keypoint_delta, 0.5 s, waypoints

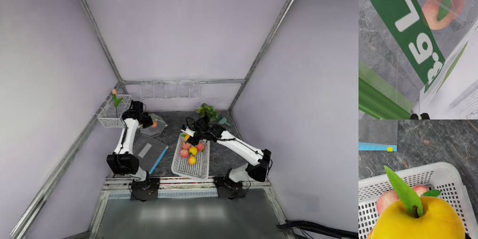R 78 645 364, -45 84 32, 46 -10 88, 68. L -215 616 488, 24 84 49, -36 -39 85, 1. Camera 884, 0 77 64, 100 0 0

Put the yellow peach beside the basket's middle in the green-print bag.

R459495541434416542426432512 L500500500502502496498499504
